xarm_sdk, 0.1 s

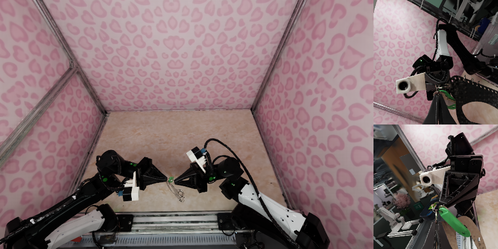R 79 -31 330, -27 95 14, 79 30 -53, 2. L 87 21 339, -29 -96 7, -46 8 -88, 2. Camera -118 -65 885, 64 0 -77, -1 -100 -1
right.set_servo_cartesian([79.3, -31.0, 330.2, -75.0, -56.7, 3.1])
right.set_gripper_position(15)
left.set_servo_cartesian([87.0, 21.2, 338.8, -85.7, -27.8, 161.2])
left.set_gripper_position(15)

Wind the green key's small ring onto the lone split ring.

right.set_servo_cartesian([82.6, -29.1, 322.6, -75.9, -55.2, 2.8])
right.set_gripper_position(0)
left.set_servo_cartesian([86.8, 20.0, 333.5, -85.7, -29.0, 160.9])
left.set_gripper_position(0)
